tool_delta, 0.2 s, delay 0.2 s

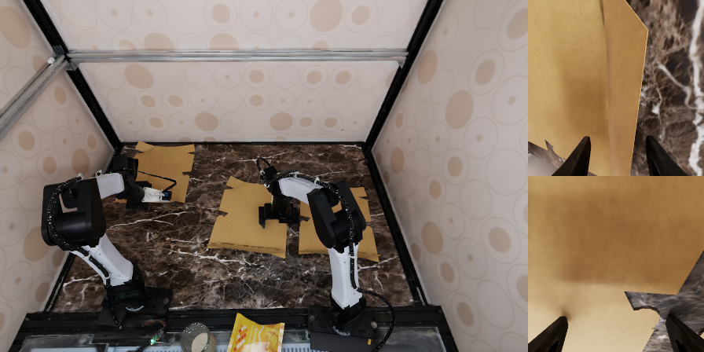R 59 871 470, -5 100 -7, 100 5 4, 93. L -429 853 557, 0 94 35, 1 35 -94, 51. Camera 887, 1 78 62, 100 -1 0

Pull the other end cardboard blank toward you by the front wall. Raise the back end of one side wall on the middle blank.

R500493507498500502485 L500504506498500500459
